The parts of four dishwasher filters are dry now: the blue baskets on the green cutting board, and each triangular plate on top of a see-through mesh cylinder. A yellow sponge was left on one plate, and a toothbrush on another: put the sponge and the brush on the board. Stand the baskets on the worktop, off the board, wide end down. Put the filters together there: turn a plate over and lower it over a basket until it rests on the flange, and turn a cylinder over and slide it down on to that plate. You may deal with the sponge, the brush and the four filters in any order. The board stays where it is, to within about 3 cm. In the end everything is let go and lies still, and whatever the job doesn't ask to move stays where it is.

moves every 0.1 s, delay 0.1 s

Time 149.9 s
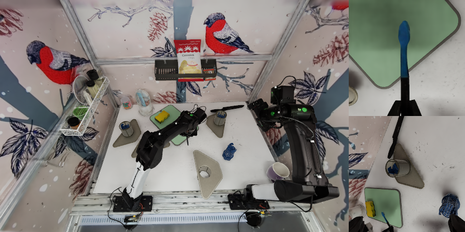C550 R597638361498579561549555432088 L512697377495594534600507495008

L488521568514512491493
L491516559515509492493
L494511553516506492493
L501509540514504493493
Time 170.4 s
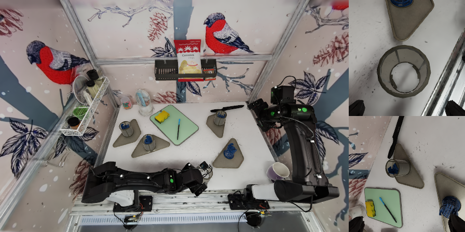C550 R597638361497579561548555432088 L529694306560570539554500416088

R460501481491507525500 L518516515500497500500
R444502474486511535500 L526520518500496499500
R435505472481512538500 L530520520500496498500
R434509473477512538500 L532517521500496496500
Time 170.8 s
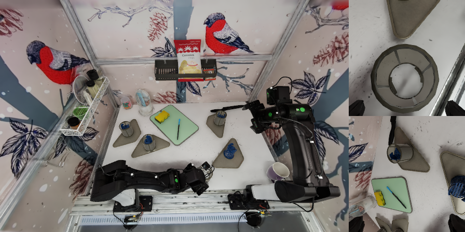C550 R583639357481581555529558424088 L533702309556573540556501417088

R443513474476510531500 L527517519500496497500
R452517476475509525500 L521520515500497498500
R468513483482507517500 L516512510
R480509488488505511500 L513503508500499497500
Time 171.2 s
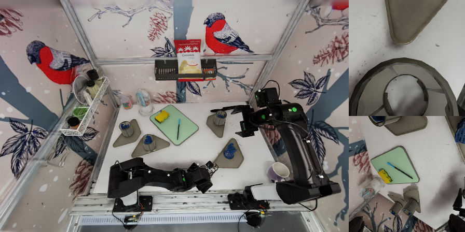C550 R568641350462582543509549414088 L538710312555573541558502419088

R489505493493503506500 L511496508500499496500
R494504495495501503500 L509495507500499497500
R495504495496500502500 L507497506
R496504496497500502500 L506498505
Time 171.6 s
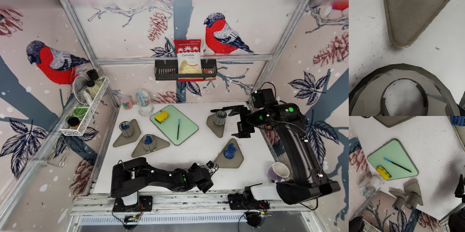C550 R566641349460582541505547412088 L539709313556571541559501419088

R496504496497500501500 L506498505
R496504496497500501500 L505500504
R497503496 L502503502499499500482
R499503497 L501504500499500500482
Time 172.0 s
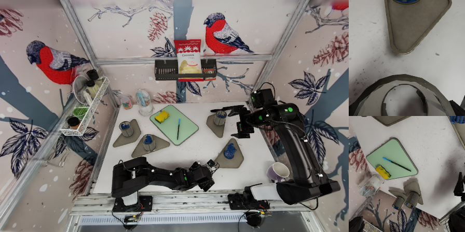C550 R565642349459582540504545411088 L540708314557571542559500420081

R500503498 L501502499499500500489
R500502498 L500501499499500500494
L500501499499500500494
L499501499499500500494
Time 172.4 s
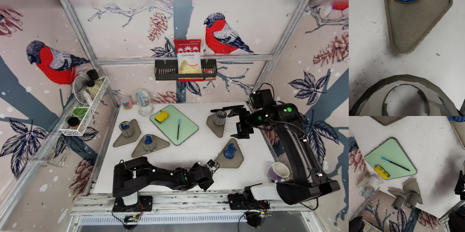C550 R565642349459582539504544410088 L541708314557571542559500420077

L497492499499500501504
L494483498
L495470500497496497500
L496457502496492492500
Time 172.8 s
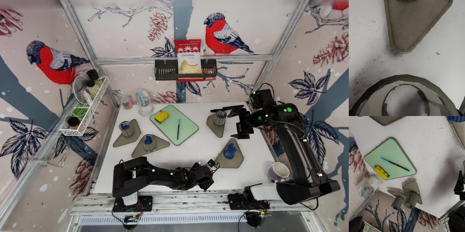C550 R565642349459583539504544410088 L540707314556572541560500420077

L504443511490483477500
L510438519485474466500
L515445531480468457500
L522450538477466451500
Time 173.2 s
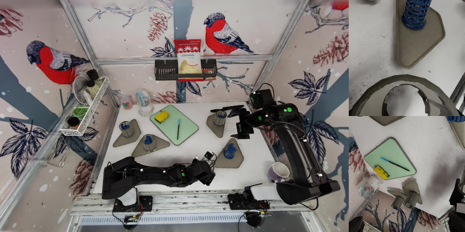C550 R565642348459583539504544410088 L542693319564563545572474435077

L526448543475468445500
L529446545473472441500
L527445545473477437500
L524441544473481435500
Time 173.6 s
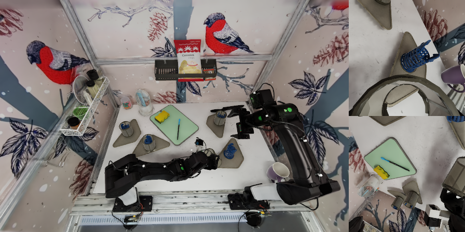C550 R565642348459583539504544410088 L548682333573541555563428471077

L518438543474487434500
L513437541476491435500
L508439536480496440500
L504443530483500446500
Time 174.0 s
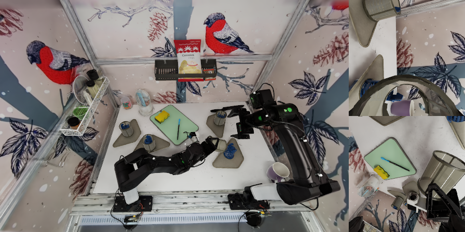C550 R565642348459583539504544410088 L552672349577513562515401502077

L501450523488502454500
L498456519491503462500
L498465512496502472500
L497472507499502481500
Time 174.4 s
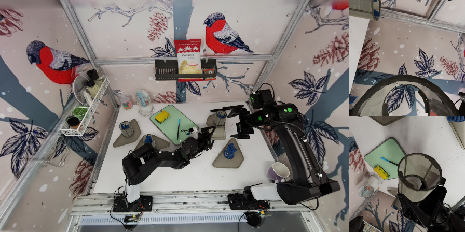C550 R565642348459583539504544410088 L552663358577492563479403514077

L499478502501502487500
L499483499502502492500
L500487498502501495500
L500490498502501496500
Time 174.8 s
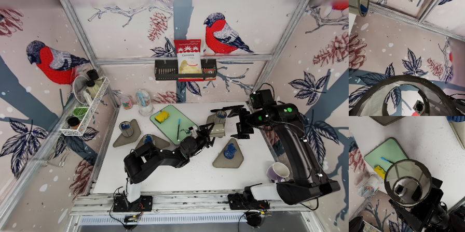C550 R565642348459583539504544410088 L551660358576486563471406515077

L500490498502501497500
L501491498502501497500
L501492498502501498500
L500494499
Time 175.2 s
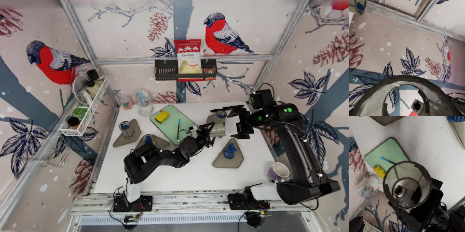C550 R565642348459583539504544410088 L551659358576484563469406514077

L500496499
hold
hold
hold
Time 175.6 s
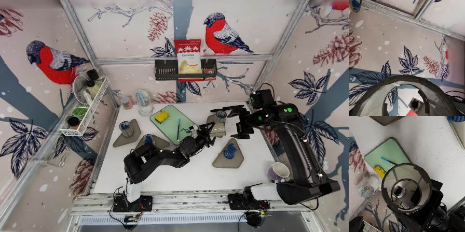C550 R565642348459583539504544410088 L552658358577483562468406514077

R498505505501500500500
R495511509502501500500
R489521516503502501500
R484527524505502501500
R482531527504502501500
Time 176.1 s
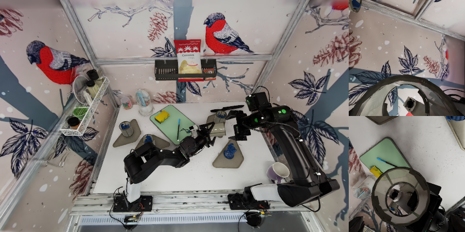C550 R562650349458584536506542409088 L552658358577483562468406514077

R481531528503502501500
R486522521 L500498499
R490515516 L499497500
R496507512 L499497500
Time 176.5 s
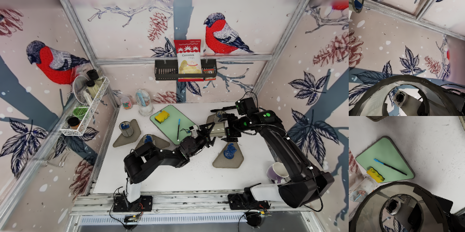C550 R557658353458583537506543410088 L552658358577484562469406514077

R498504510
R500502509
R500502508
R500502507
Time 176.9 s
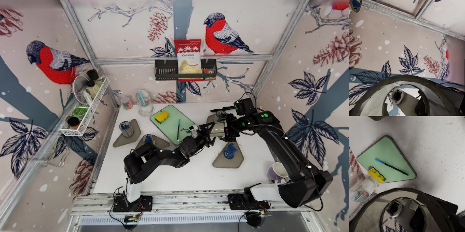C550 R557658354457582538505544410088 L552658358577483562469406514077

R500503507
R500503506500501500482
R500502504500500500482
R500501502500500500489
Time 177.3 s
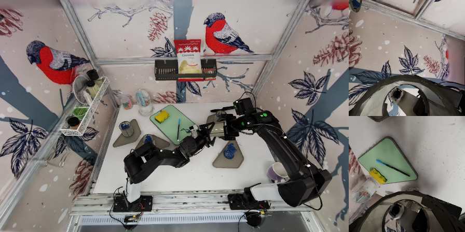C550 R556659356458582538504544410076 L552658358577483562469406514077

R501501501500500500494
R501501501500500500494
R501501501500500500494
R500501501500500500504 L500500500500500500514
L500500499500500500513
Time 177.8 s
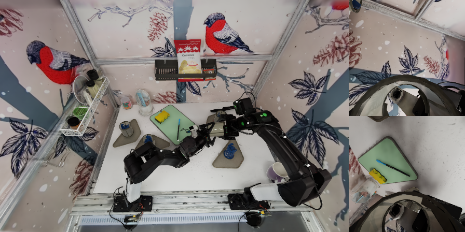C550 R556659356458582538504544410076 L552658358577483562469406514080

L500500499500500500509
hold
R501498499
R500498499
R500498499 L492497492501500499500
R500498499 L485494485501499498500
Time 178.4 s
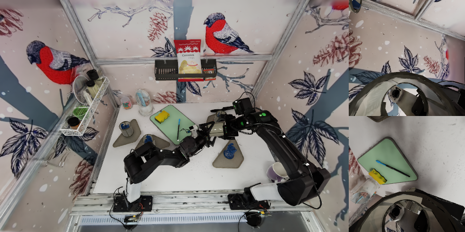C550 R556660356458582538504544410076 L551658358577483562468406514088

R500498499 L472499477
R501498499 L465503472
R502499499 L467512479499498499500
R501499499 L473521488496497499500
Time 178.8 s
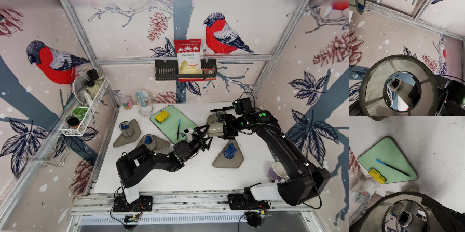C550 R556659356458582538504544410076 L541658351576483563468406513088

R507497494502498493500 L478523501491497498500
R513495489505496487500 L479523509486496497500
R529496486508493470500 L485521510486497497500
R540496485512491457500 L490522510488498499500
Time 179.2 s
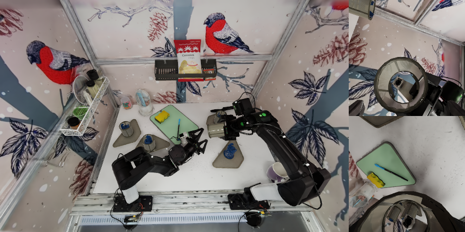C550 R560660354470587540515546412076 L535662352573485567464409518088

R551497484512486443500 L496523506490499501500
R559500483510484435500 L498524503492500502500
R558499484506484434500 L499523502493500503500
R556499485503484436500 L499522502494500503500
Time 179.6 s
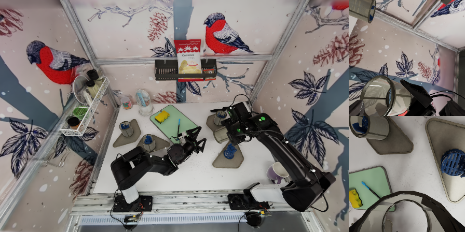C550 R570660349506588547549538422076 L535662353573485567462410521088

R548499487500487444500 L499522502494500504500
R542499489499489452500 L499523502494500504500
R530501495500494465500 L499521502495500504500
R521505500502497476500 L500517502496500503500
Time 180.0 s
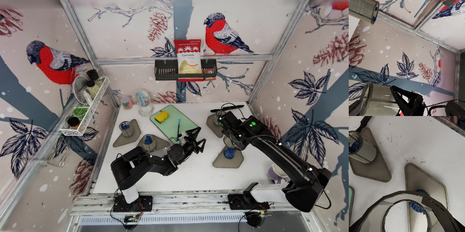C550 R580662347539578550571510430076 L535665353573488568464410523088

R513508502502499485500 L500510501498500502500
R508510502501499490500 L500503500
R505505502502500494500
R503501502502500496500
